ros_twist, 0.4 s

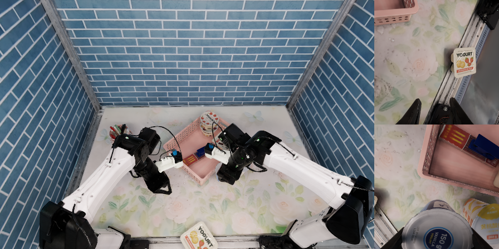R 233 -84 177, 16 21 -96, 86 -52 2, 71. L 169 136 182, -19 -48 -86, -81 -42 42, 39. Camera -115 77 874, 64 -2 -77, -2 -100 1

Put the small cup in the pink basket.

right_twist: {linear: {x: 0.261, y: -0.007, z: -0.036}, angular: {x: -0.01, y: 0.01, z: 0.07}}
right_gripper: {position: 0.059}
left_twist: {linear: {x: 0.000, y: 0.000, z: 0.000}, angular: {x: 0.00, y: 0.00, z: 0.00}}
left_gripper: {position: 0.039}
